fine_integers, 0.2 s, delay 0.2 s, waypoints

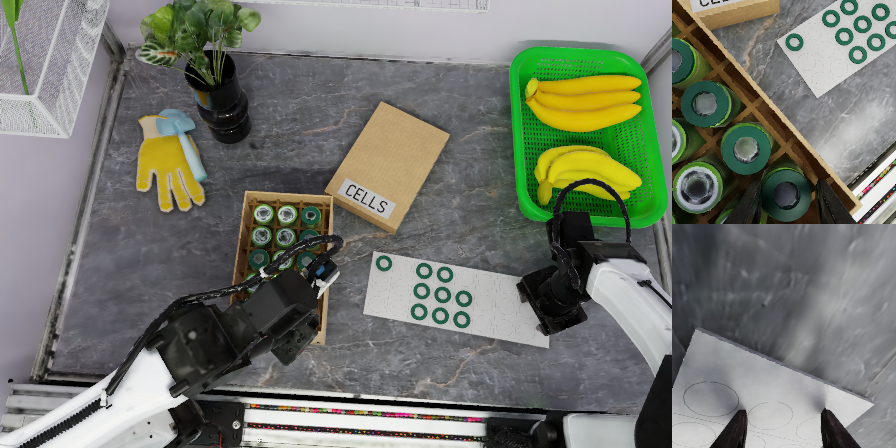R 215 -297 18, -10 0 -99, -91 -41 9, 50. L 169 109 163, 36 -33 -87, -68 -74 0, 37. Camera 43 53 901, 34 2 -94, 6 -100 0
21504,-29748,1843,25902,-16753,-1340,4965,16886,10884,16283,26769,-10416,6949,3668

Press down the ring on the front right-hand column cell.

21303,-29673,1657,25823,-16832,-1474,4977,16930,11009,20457,25773,-9856,8528,3666
